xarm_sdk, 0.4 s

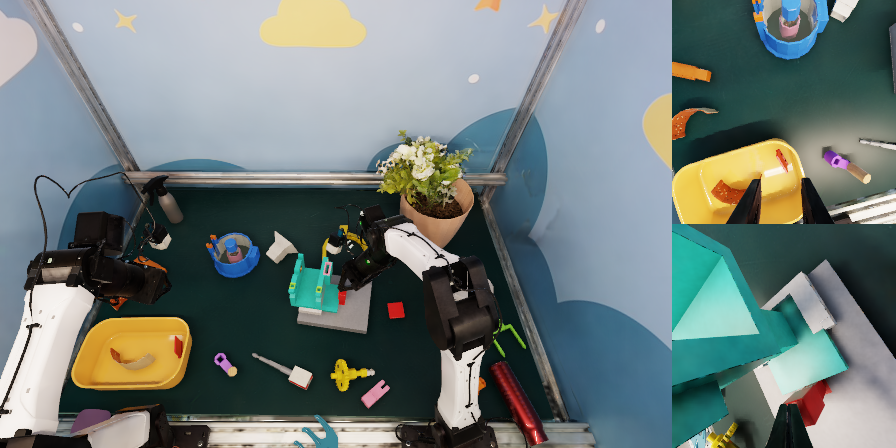R 337 -85 89, -13 57 -81, 66 -56 -50, 3. L 260 307 230, 41 -11 -91, -27 -96 0, 30. Camera -117 -63 898, 63 0 -77, 0 -100 0
right.set_servo_cartesian([336.9, -84.5, 88.9, -148.3, -17.3, 38.9])
right.set_gripper_position(23)
left.set_servo_cartesian([259.9, 306.9, 230.5, -179.8, -25.0, -15.5])
left.set_gripper_position(258)

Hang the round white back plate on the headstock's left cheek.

right.set_servo_cartesian([330.7, -131.9, 109.0, -146.4, -20.1, 19.4])
right.set_gripper_position(110)
left.set_servo_cartesian([259.9, 306.8, 230.4, -179.7, -24.9, -15.5])
left.set_gripper_position(264)
